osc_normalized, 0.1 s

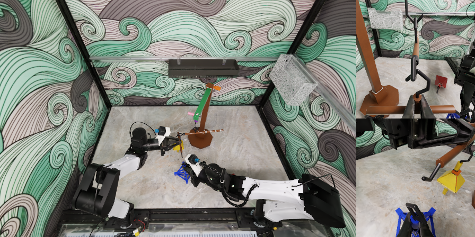R 188 34 155, 56 74 -36, 80 -61 0, 10. L 281 64 229, 13 -99 -1, -99 -13 0, 10. Camera -135 75 876, 65 -1 -76, -1 -100 1

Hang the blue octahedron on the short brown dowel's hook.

[0.004, 0.000, 0.003, 0.000, 0.000, 0.000, 1.00, 0.000, 0.000, 0.000, 0.000, 0.000, 0.000, 1.00]
